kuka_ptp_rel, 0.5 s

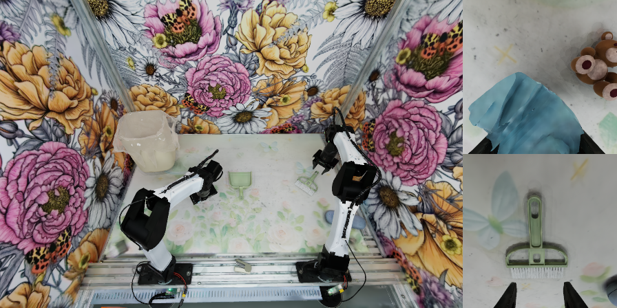R joints -12 133 125 -87 -3 33, 423 -385 90, -7 7 -100, -71 -70 0, 41. L joints -29 97 65 -50 -16 -58, 304 186 60, 24 17 -96, 50 -86 -3, 70. Camera -125 56 884, 64 -1 -77, -1 -100 0

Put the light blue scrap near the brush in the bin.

R: GRIP(41.9)
L: PTP_REL {A1 -0.03, A2 0.30, A3 0.33, A4 0.06, A5 0.00, A6 -0.02}
L: GRIP(29.4)
